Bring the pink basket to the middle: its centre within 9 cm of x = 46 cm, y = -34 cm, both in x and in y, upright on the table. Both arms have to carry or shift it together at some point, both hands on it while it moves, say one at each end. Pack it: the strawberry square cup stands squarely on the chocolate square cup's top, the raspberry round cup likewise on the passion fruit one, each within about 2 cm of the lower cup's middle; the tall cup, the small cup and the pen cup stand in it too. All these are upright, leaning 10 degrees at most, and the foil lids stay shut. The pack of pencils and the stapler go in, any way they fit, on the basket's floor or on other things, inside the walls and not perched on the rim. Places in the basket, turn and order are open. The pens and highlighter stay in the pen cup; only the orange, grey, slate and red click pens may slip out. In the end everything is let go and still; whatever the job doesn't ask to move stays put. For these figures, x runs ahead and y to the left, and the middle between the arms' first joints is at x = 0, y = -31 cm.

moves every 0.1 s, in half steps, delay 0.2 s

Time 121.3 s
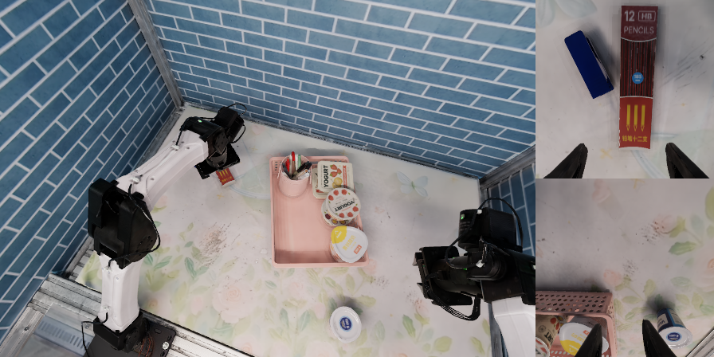C561 R583646269502599514503514401036 L456669352483595527586501551072

L513506506
L511502503
L506498500
L503498501
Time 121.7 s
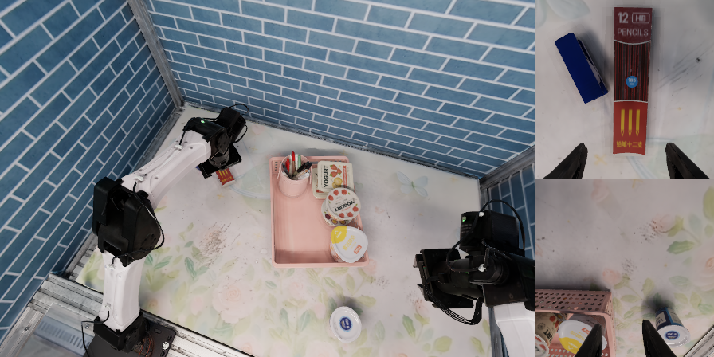C561 R582646269502599514503514401036 L457671354483594528586501551072

L500498500
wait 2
L501518508504500499500
L504538518508502497500
L501564515504502499500
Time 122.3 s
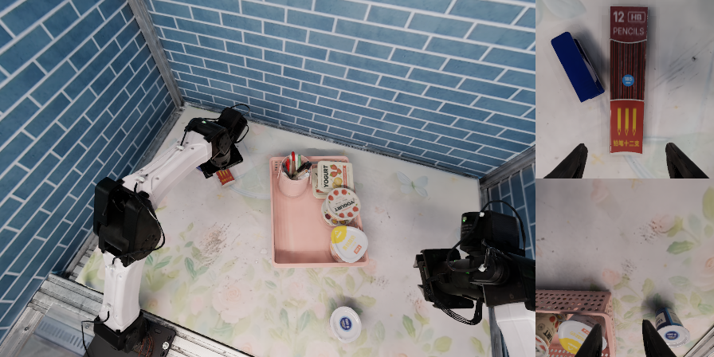C561 R582646269502599514503514401036 L458671354483594529586500550072

L494580508
L491578503496500501500
L489572497
L491546499
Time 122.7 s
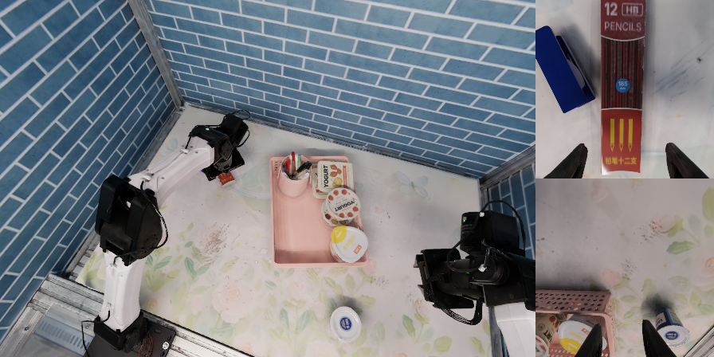C561 R582646269502599514503514401036 L459678355484594531586498550072

L491526499
L492514503
L491512499
L490514495
